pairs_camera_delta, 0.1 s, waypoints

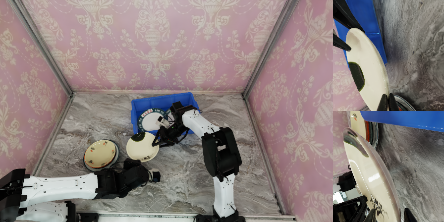R -46 157 852, -74 60 31, 60 38 70, 34. L -123 224 799, 18 -22 96, -12 96 24, 4. Camera 886, -1 -62 -78

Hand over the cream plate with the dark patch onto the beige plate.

R: position x=+11 y=-10 z=+2 rotation rx=+2.7 ry=+0.7 rz=-0.7 grip=+1 | L: position x=+0 y=+0 z=-1 grip=-4
